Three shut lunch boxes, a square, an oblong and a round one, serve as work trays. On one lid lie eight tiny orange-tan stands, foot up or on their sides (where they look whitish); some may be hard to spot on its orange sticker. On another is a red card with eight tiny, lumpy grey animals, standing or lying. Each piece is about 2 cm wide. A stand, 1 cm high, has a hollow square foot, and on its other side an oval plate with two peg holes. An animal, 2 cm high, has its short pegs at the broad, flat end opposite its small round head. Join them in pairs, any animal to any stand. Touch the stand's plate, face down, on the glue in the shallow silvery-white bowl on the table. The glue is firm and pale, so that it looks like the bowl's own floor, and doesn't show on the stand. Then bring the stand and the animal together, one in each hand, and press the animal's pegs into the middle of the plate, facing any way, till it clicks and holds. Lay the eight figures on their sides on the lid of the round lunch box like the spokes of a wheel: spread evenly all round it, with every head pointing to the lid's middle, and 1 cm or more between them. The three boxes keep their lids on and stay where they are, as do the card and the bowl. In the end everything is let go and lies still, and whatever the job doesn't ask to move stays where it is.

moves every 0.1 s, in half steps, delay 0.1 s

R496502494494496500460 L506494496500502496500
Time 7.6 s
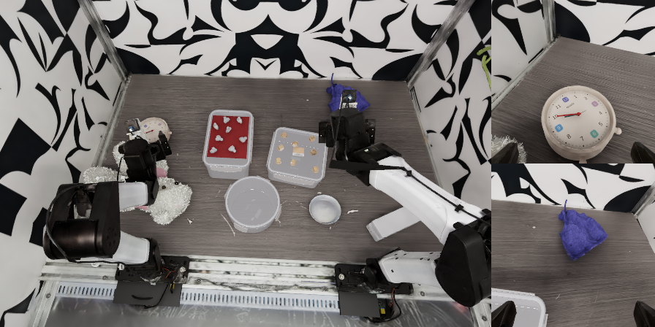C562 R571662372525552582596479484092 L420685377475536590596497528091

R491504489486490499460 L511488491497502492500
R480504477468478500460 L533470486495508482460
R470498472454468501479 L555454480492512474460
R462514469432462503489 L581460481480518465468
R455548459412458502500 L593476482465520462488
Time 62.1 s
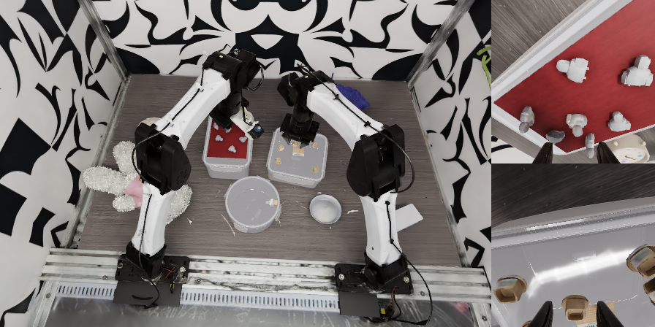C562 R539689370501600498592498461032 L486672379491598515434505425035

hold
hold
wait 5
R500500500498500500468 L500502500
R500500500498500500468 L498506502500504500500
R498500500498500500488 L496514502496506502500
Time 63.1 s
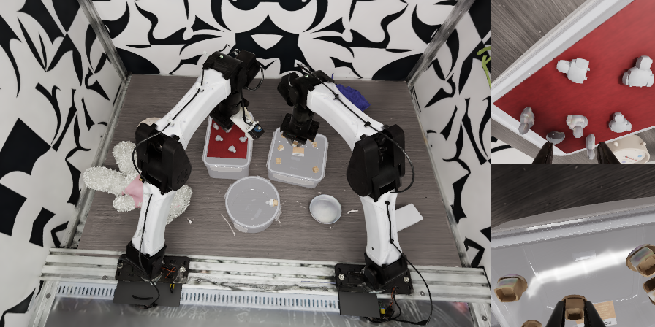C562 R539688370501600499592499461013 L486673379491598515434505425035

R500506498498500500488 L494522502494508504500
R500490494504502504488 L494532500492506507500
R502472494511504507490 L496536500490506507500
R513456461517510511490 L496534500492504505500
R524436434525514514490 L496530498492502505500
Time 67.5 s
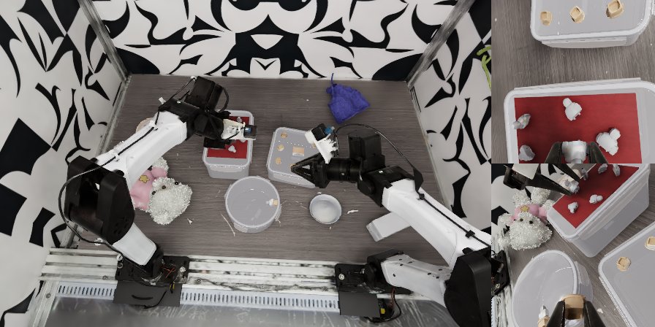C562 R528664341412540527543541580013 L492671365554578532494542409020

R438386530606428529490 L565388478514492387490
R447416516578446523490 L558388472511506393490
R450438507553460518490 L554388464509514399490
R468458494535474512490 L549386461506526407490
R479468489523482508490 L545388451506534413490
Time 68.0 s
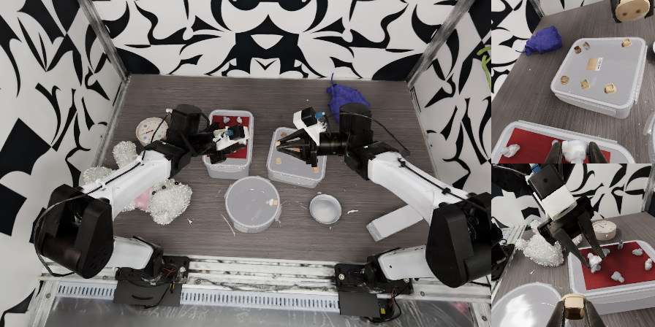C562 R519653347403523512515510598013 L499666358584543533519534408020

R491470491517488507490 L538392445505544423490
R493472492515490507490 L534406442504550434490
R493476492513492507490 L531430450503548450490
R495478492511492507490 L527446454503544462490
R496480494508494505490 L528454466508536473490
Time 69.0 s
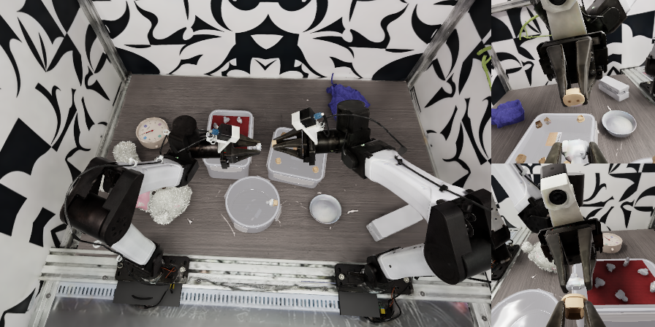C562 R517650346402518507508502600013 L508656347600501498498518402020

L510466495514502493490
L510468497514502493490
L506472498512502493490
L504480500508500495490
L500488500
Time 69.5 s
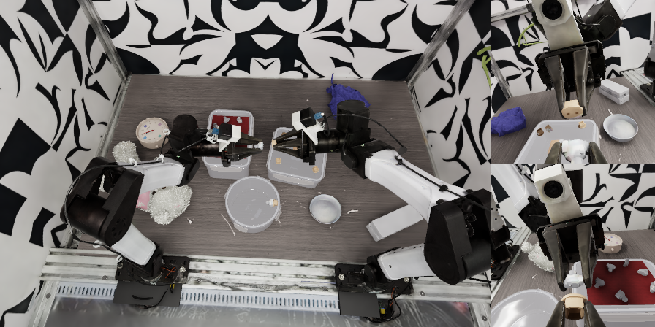C562 R517650346402518507508502600013 L509653347600499497497522403020

L500494500
hold
hold
hold
hold
hold
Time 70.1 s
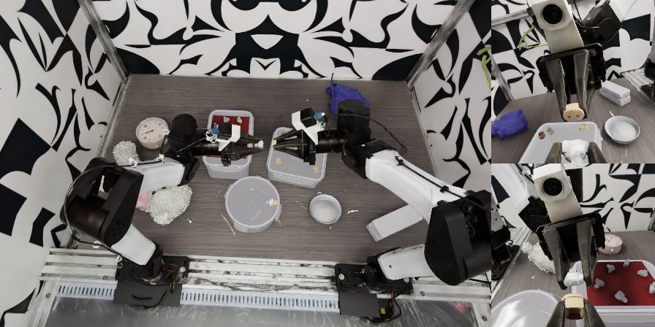C562 R517649346402518508508501600013 L509652346600498497497524403020

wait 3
R498502500 L502500498
R496502498 L504498498502500498490
R494500498500498500490 L506496496
R494500498 L506496496504500498490
R492500497502498500490 L504496498
R492500497 L504496500
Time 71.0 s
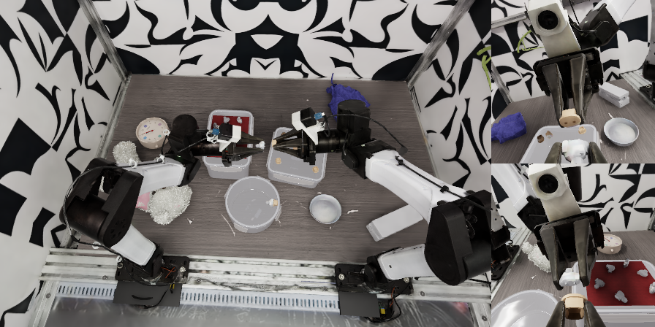C562 R517649346402518508508501600013 L510651345600498495496524403020

R492500497 L502496502
R494500498
R494500500 L500498504
R496500500 L500498504
R496500500 L500498504
R496500500
hold
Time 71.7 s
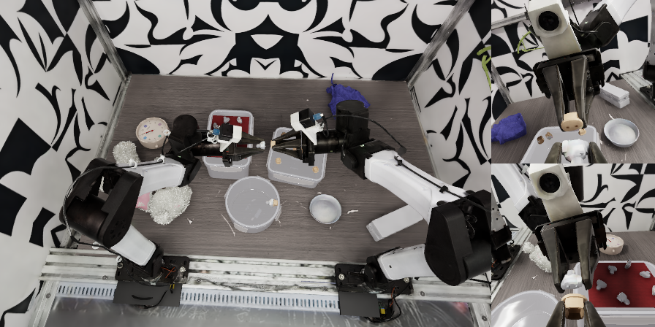C562 R517649345402518507507501600013 L511651345600497496496525403020

hold
hold
hold
hold
hold
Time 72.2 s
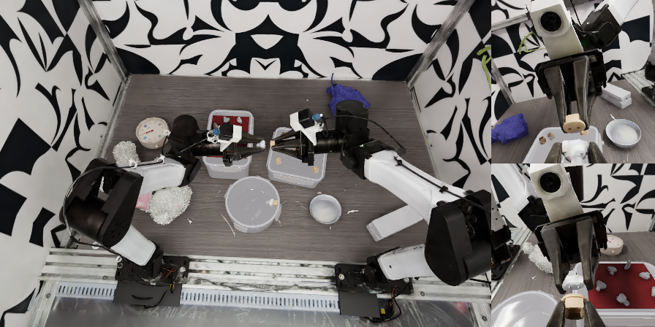C562 R516649345402518507507500600013 L511651346600497496497525403020

R498500500 L502502498
R496498498500498500490 L502500498
R492498497502498500490 L506498498502502500490
R492496497502496502490 L506496496504502498490
R490498495 L508494495
R490498495504496502490 L510494495504502498490
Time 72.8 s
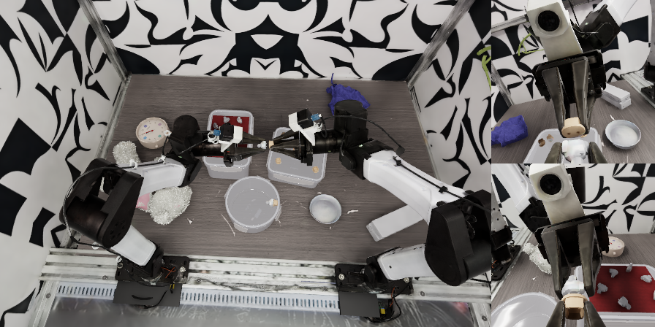C562 R515649345402518506506499600013 L511650345600497496497527404020

R490500495 L510496495
R492500497 L510496495502502498490
R494500498 L506498500
R494502498 L506500498
R494502498 L506500498
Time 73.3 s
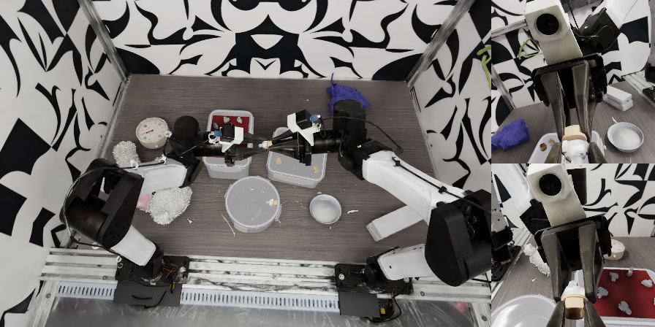C562 R514648344402517505505497600013 L512649344600495495497529404020

R494504498 L506502498
R494504496 L506502498
R494504496 L506502496
R494504496 L506502496
R496504496 L506502496
R502498504500502500490 L498504502498500500490
R511494509502504500490 L491508509496496502490
R511494509502504500521 L490508507
R509494507502504500521 L492508507
R506496506500502500517 L494510502
R506496504 L494512504494498502490
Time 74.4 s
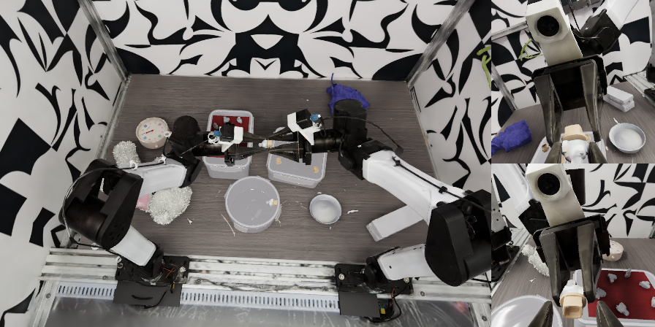C562 R514647345402517506505496600032 L512648345600495496498530405020

R506496504 L494512504494498502490
R506498504 L494512504494498502490
R510498503 L492512505494498502490
R512496501500504500500 L492512505494498502490
R518496499500506500500 L488512503494498502490
R524494494502506502500 L488510501496498502490
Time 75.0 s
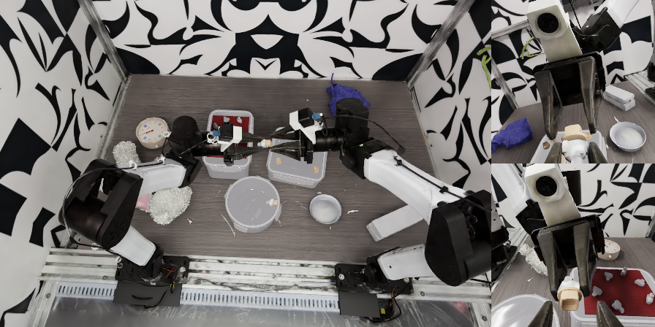C562 R516647346402516508507495600032 L511649345600495497499529404020

R536508498492516497500 L482512507488488503490
R542528499479524491500 L481512513482478503490
R552558500457540481500 L483524517462460505490
R562582502434556474500 L487536521446444506490
R570604499417568463500 L491548515434434504490
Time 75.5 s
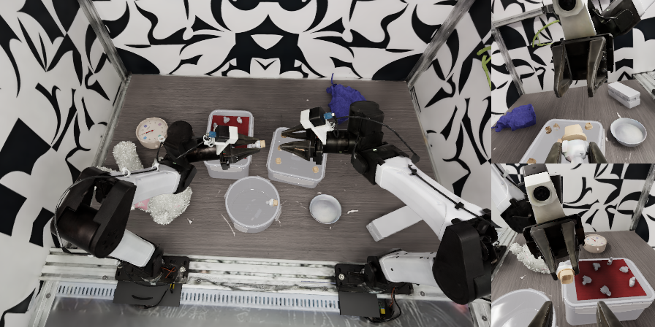C562 R523646347404521521521499598032 L507652346599498511511518402020

R576618495407576456500 L494554506430428505490
R582626490404578448500 L490560505432426505490
R585624488404578442500 L484562507436424506490
R589612484407576434500 L481564511442422508490
R589608478409572428500 L477566510447420510490
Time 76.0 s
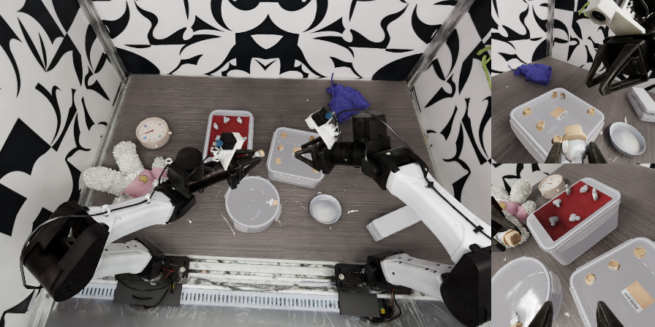C562 R538663348433563540568530567032 L508661342586515549551481416020

R590612474410566418500 L472564508457420511490
R594612470414560410500 L468562506463420515490
R580596473426548415500 L466554506475418518490
R567580477439536424500 L466540506485418521490
R547556479458524445500 L476526506500420524490
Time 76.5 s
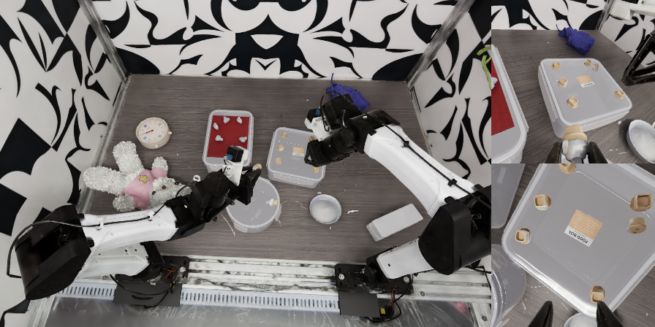C562 R548677349477595520593516532032 L506672338561536571579473445020

R533536480472514464500 L478524503510422529490
R522522476482508477500 L486522499516436529490
R517514479487506487500 L494520496520450527490
R511514481489504491500 L494518500517466521490
R507516483489502493500 L496518502513478515490
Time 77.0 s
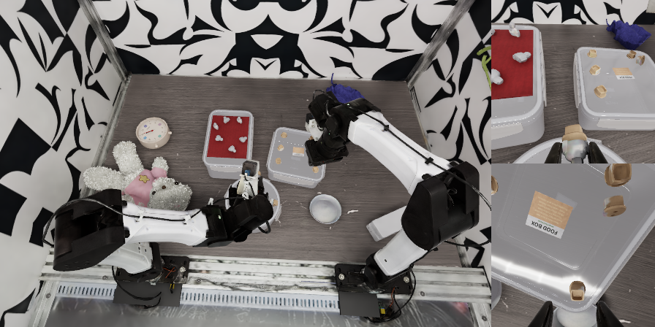C562 R551681349494599510597504525032 L507679336526541588597493475020

R505516486489502493500 L496510504509486509490
R505516486491502493500 L502504502504492506490
R503514488492502495500 L508500499504496502490
R503508490496502496500 L510500499
R504506494 L510504497502498502490
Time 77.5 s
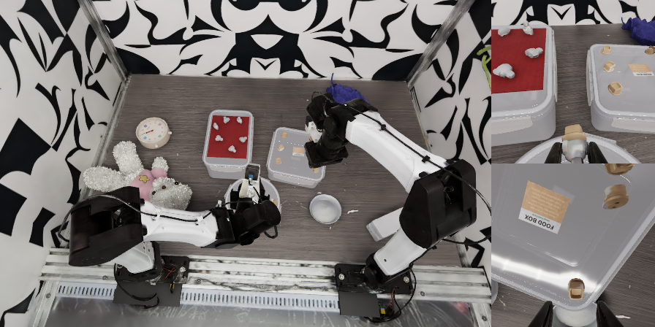C562 R552682348496600507597502524032 L506682337518539590598499481020

R502504496 L510504497
R500504496 L510502497
R500504496 L510500497
R500504496 L510500497
R502504498 L510500497
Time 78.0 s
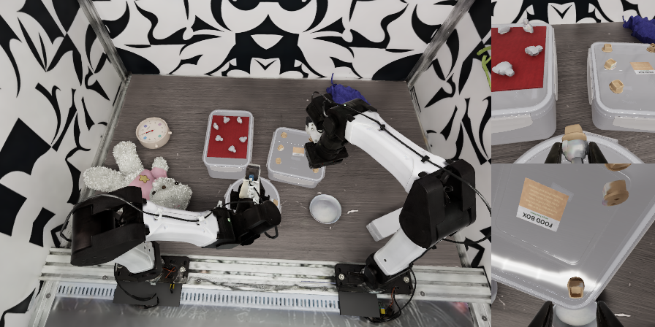C562 R552682347497600507597501523032 L506683337517539590598500481020

L510498499
L506494500
L504494502
L502498500
hold
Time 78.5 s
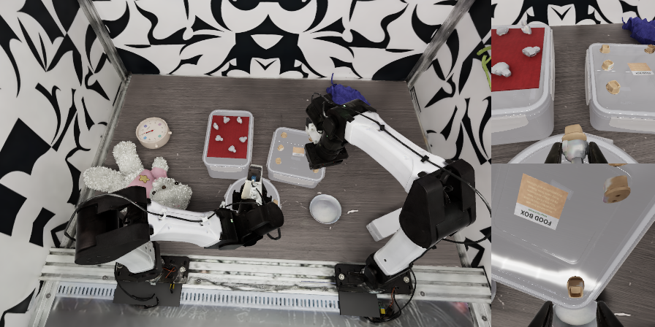C562 R552683347497600506597501523032 L507683336517538591598500482020

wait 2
R500502500498500500500 L500502500500500502490
R500506500 L500504500
R502516500494500498500 L498506498
R502522500492500497500 L498508498498500504490
R502528500490500497500 L498508500
R500526500490500497500 L498508500
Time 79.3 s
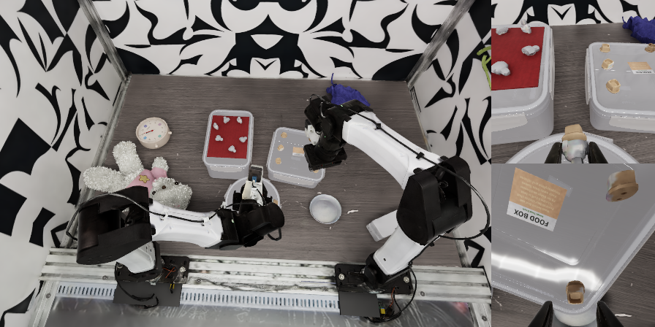C562 R552686347499600502597500523032 L507683336516539591598501482020

R500518500494500498500 L496506500
R500508500 L496504500
L496504500500500502514
L496504500500500502509
L496504500500500502507
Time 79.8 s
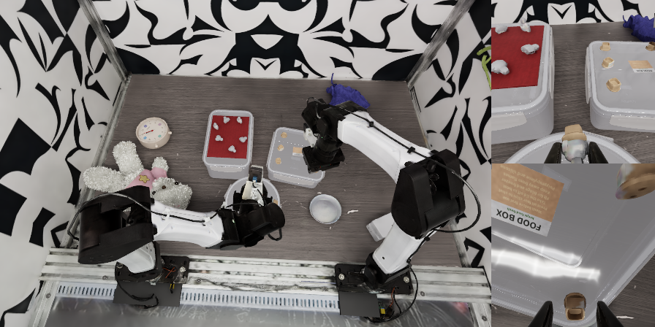C562 R552689346500600499597500523032 L507684336516539591598501482025

L496504500
L496504500
L496504500
L498504500
L498504500
L498504500
L494500498495506508500
L492496499491512515500
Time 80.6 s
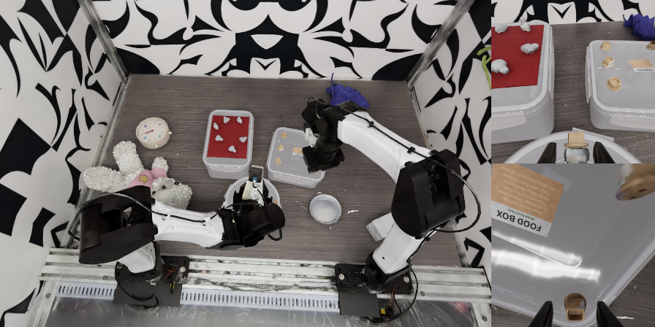C562 R552689346500600499597500523032 L507684336516539591598502482029

L483476515478522528505
L478452534464530536505
L473440572451534545500
L478442590439540552500
L474462596428550555500
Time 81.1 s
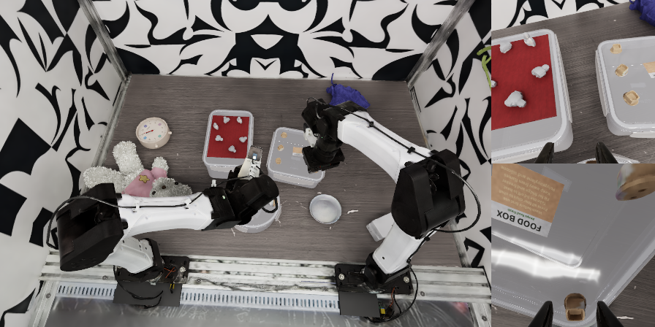C562 R552689346500600499597500523032 L502675347514554583596514474033

L472480588417558552500
L475500580412564538500
L477508576411566524500
L483530569420558509500
L488544567430550499500
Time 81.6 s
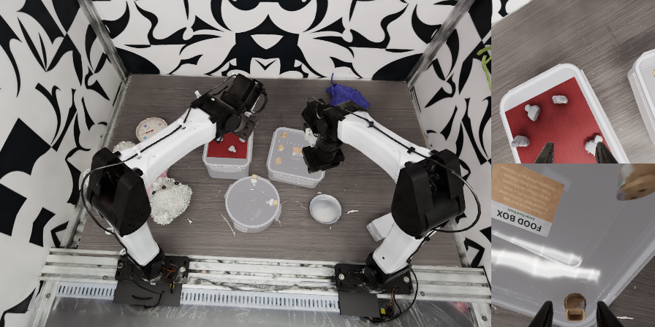C562 R552689346500600499597500523032 L496666378513584552584519449033

L496548532447536494500
L505536508463526492500
L509514479477518492500
L519492479487514491500
L517486485493508490500
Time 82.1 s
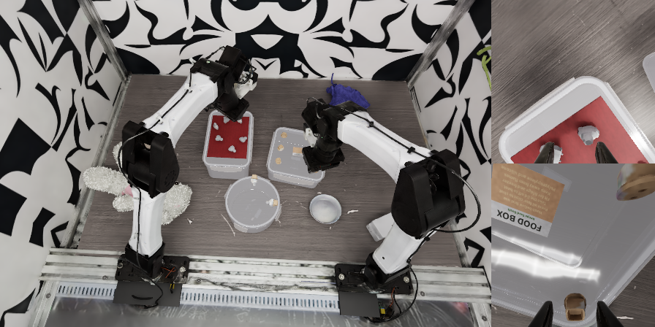C562 R552689346500600499597500523032 L492674389516595528575506435033

L515486489495506490500
L513490491495504490500
L513490491495504492500
L512490493495504492500
L508492497498502494500
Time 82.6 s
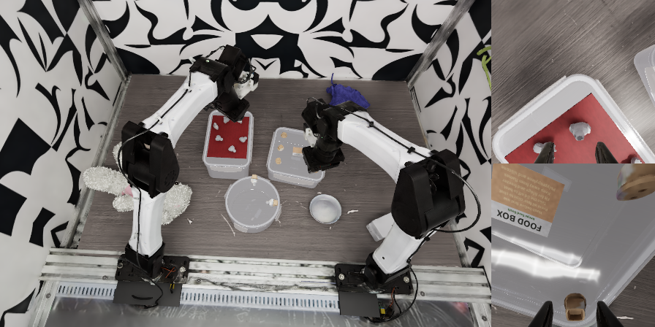C562 R552689346500600499597500523032 L493673388519595526574503433033

L504500498
L500506498
L498504500
L498504500
L498504500
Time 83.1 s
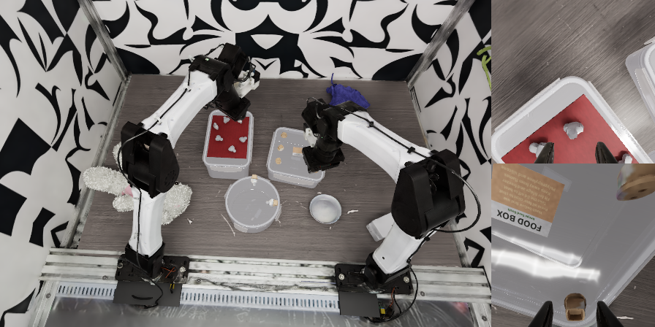C562 R552689346500600499597500523032 L494672387522594524573501432033

L498504500
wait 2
R500500500500500500468 L500506500
R500500500500500500468 L500508502498496500500
R500500500500500500487 L502516504496494500500
R500502500498500498487 L502524506494492502500
R498488502504500502489 L505528508494492502500
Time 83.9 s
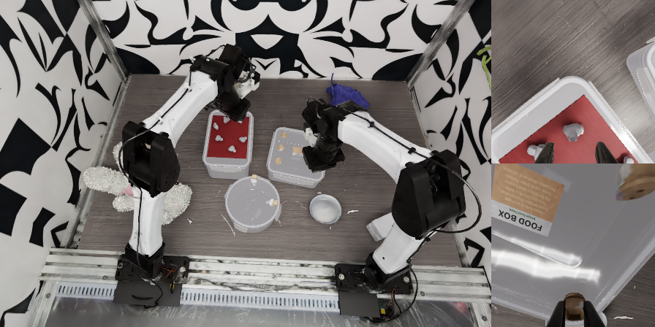C562 R552688347500600500597500523012 L494674387521595523574500432033

R498476504508502503489 L503524508496492502500
R498448498521520511489 L503516508498494500500
R499426492533538518490 L503512510498496500500
R506446464534568526490 L503508510
R512478443528592532490 L503504510
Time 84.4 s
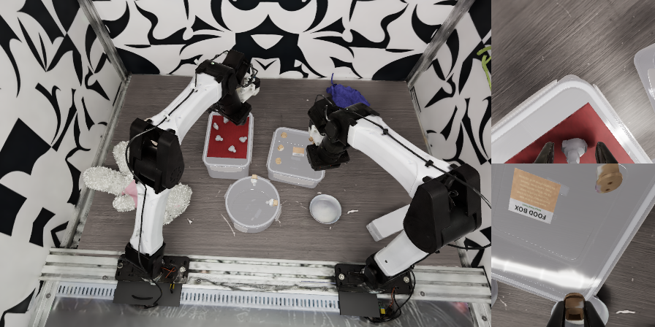C562 R553681345495599511599503515012 L495680387519596519575498434033

R517542419510606531490 L502496506
R514584411500610532490 L502494506
R511610423485592517490 L502494504
R510618437474574504490 L502494504
R498588474476550498490 L502494504
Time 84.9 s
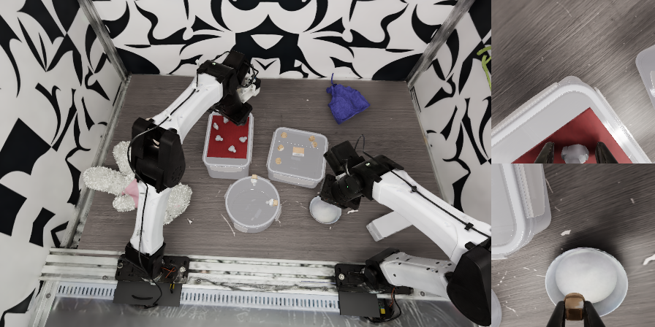C562 R560695321494599512589511457012 L495681388519596519575498434033

R495566492480532495490 L502494504
R492538507488518497490 L502496504
R493528509492510497490
R494520506492506495490
R494518506492504495490
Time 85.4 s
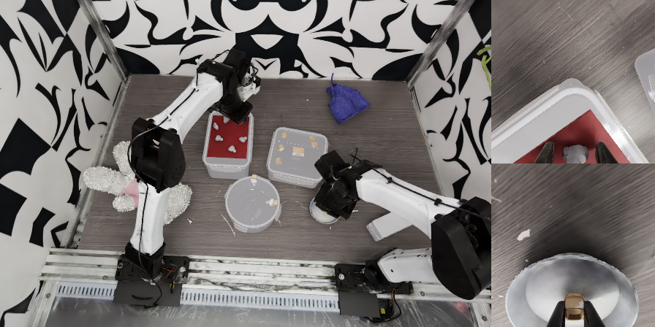C562 R560704320498600503584503446012 L495680389519596520576498435033

R493512509496504496490
R493508509
R494508506
R494506506
R494508506
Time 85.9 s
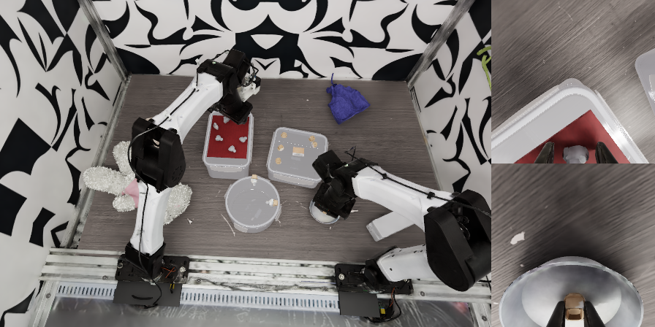C562 R560706320499600500584501445012 L495680389519596520576498435033

R494508506
R496506506
R496506504
R496506504
R496506504
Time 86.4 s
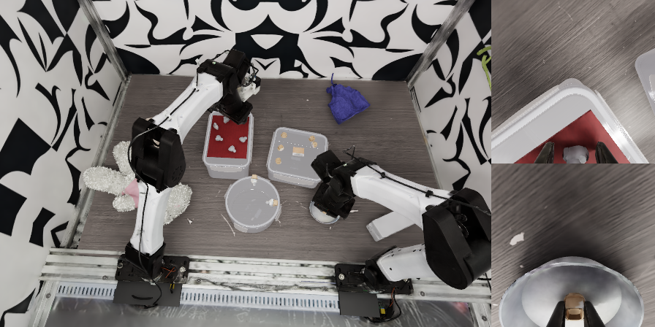C562 R560706320500600500583500445012 L495680389519596520576498435033

R487490515513500511490 L498500498500500502467
R476474526526498522490 L498500498500500502467
R455430541562490550490 L498500500500500500481
R441388548591484570490 L498500500500500500481
R433372549606474579490 L512474501505490486481
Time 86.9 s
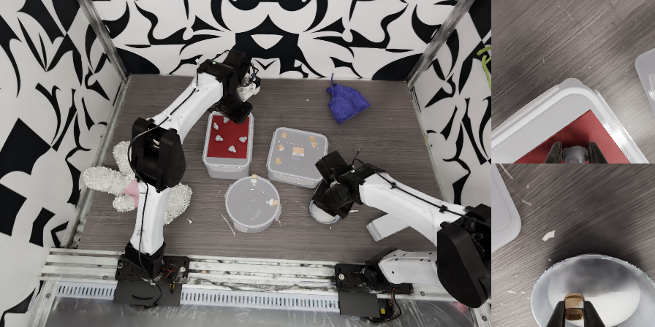C562 R555699323481596523582528450012 L495680388519596520576498435020

R429374553607468577490 L524448502510480469490
R425388553597462566490 L539414483504458434490
R423388551594456556490 L550380463499442402490
R421378551589452546490 L552364436484434377490
R421366549591452540490 L549360427473432364490
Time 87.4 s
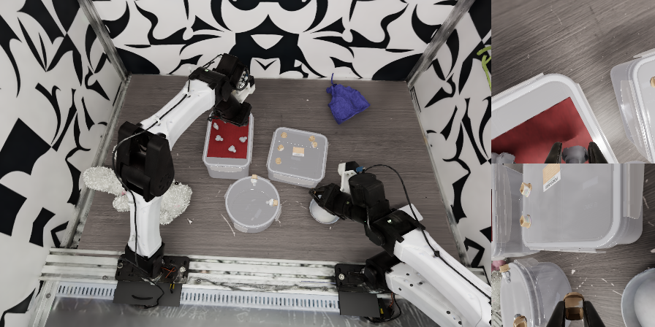C562 R546685328444560557567573488012 L498675382538590522585476453020

R423358545590450534490 L551374418459446360490
R426362539588450530490 L552384412447462363490
R430362533588450526490 L552384406439484372490
R432362527592450524490 L545378401438502380490
R434356527596452522490 L536386405445518401490
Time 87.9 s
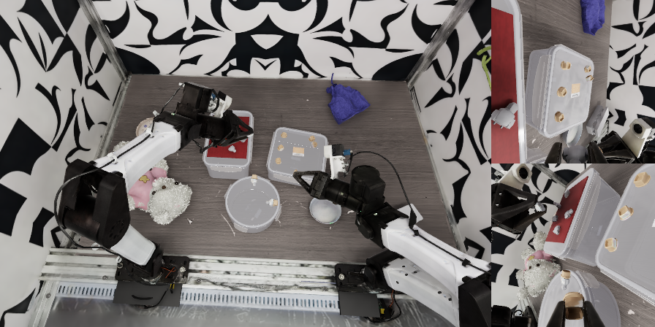C562 R532672336421527554551580533012 L503663363584551520552415502020

R438352528600454521490 L528402410453528421490
R446368528592460520490 L528422434470530446490
R452390525579466517490 L529442448484528465490
R461418517559474512490 L520454465499520478490
R465438512545482509490 L514470473503516486490
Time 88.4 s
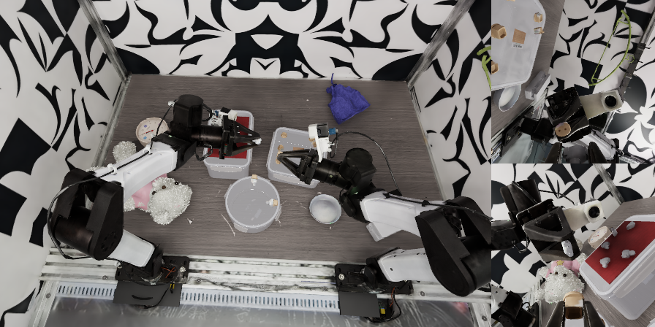C562 R521658344408501539531563571012 L508654352598520502519406527020

R480452503532488506490 L507482482505510492490
R488464497524492504490 L505488484506508494490
R496470494518496503490 L503490486506508494490
R496474496516496503490 L503490486506508494490
R498476498514498503490 L503492488506506496490
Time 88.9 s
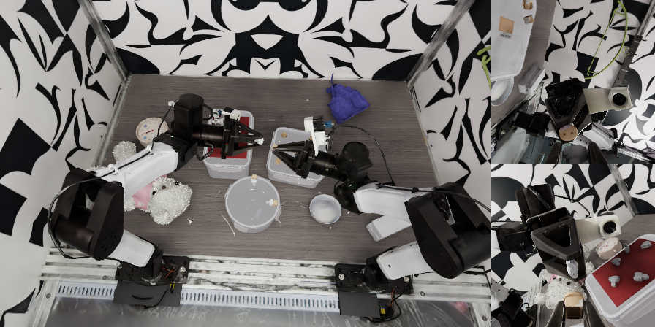C562 R518654346406495534525556579012 L509651350599517499516405527020

R498476498514498503490 L501496490
R498478498512498503490 L499500492
R498484498508498501490
R498492500
L500494500
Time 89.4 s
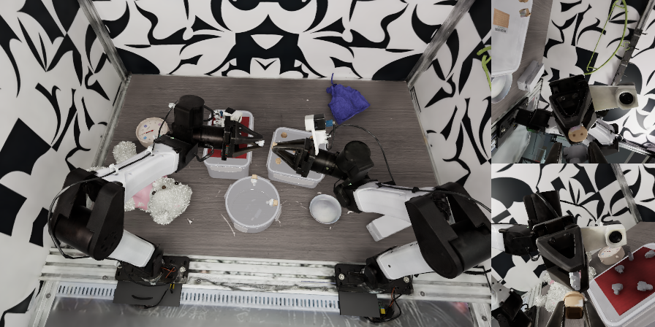C562 R517651345406492532524552582012 L510651349599515497516405525020

L500494500
L500494500
L500494500
L500494500
L500496500
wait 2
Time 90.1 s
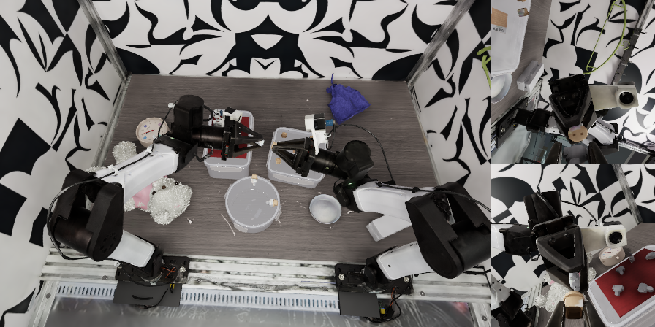C562 R517651345406492532524551583012 L509651349599515497515404525020

hold
R500502498 L502500500
R498502496 L504498498
R498502496 L506498496500502500490
R498502496500498500490 L506500496
R500502496 L506500498
L504500498
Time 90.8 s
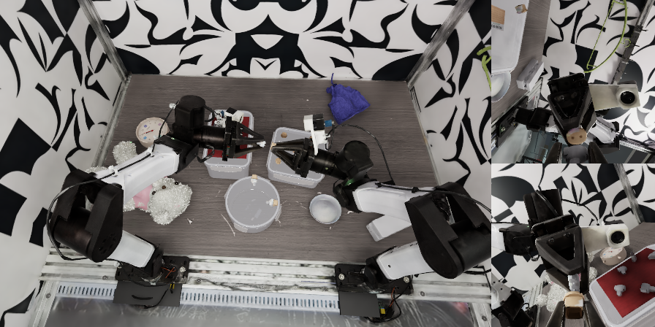C562 R517651345405492531523551583012 L510650348599515496516404524020

hold
hold
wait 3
R500502496 L502500500
R498502496500498500490 L506500498500502500490
R498502494 L510500493
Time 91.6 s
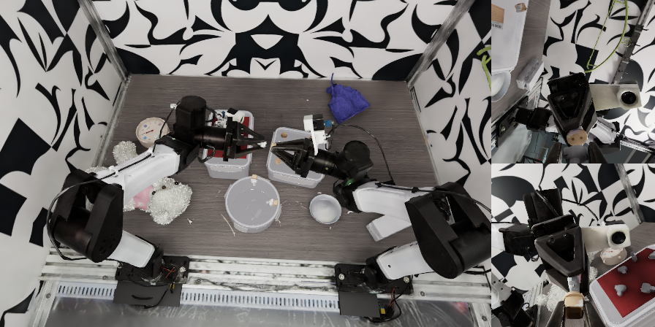C562 R517651345405492531523551583012 L511650347599515496516404524020

R495500492500496500490 L511500491500504500490
R495500490 L511500491
R495500490502496500490 L511500489500504500490
R495500492 L511500489
R495500492502496500490 L509500489500504500490
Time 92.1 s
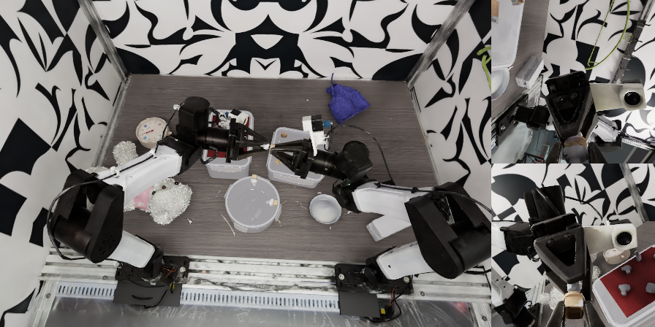C562 R516651343405492529521551584012 L513650345599515494516404523020

R498500494 L506502494
R498500496 L506502496
R498500496 L506502496
R498500496 L506502496
R498500496 L506502496
R498500496 L506502496
R498500496 L506502496
R498500496 L506502496
R498500496 L506502496
R504502502500502500490 L498500504500498500490
R509504507498504500490 L491498513500494500490
R509504507498504500522 L491500513
R509504507498504500522 L491500513
R507504508498504500517 L491500513
R507506510498506498500 L491500511
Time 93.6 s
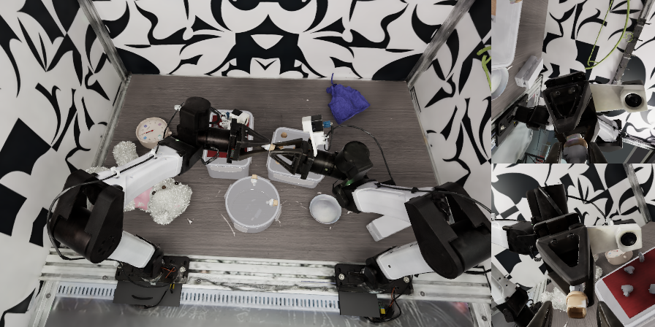C562 R516650343404491527520550585033 L513650345599515494516404522020

R507506508496506498500 L491500511
R505506508 L491500511
R508506505496504498500 L491500509
R512504503498506500500 L491500509
R520504499498508500500 L487500509
R526500494500508500500 L484498507500494500490
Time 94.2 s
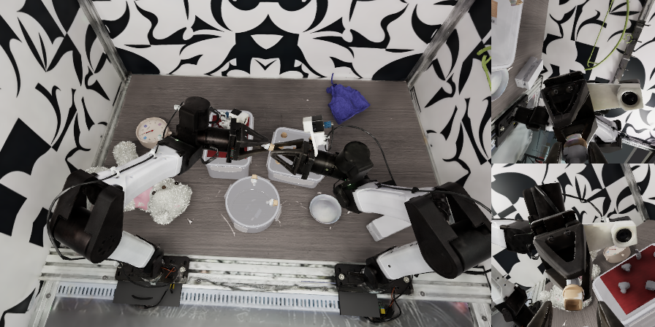C562 R517652343404493528521551583033 L513650346599515495516404523020

R532502498496512498500 L481500511514490501490
R534508502490516497500 L479502515526484502490
R529530508475522490500 L487514515559476506490
R523550514461526483500 L495524510585470512490
R515558519452528475500 L504536498610468521490
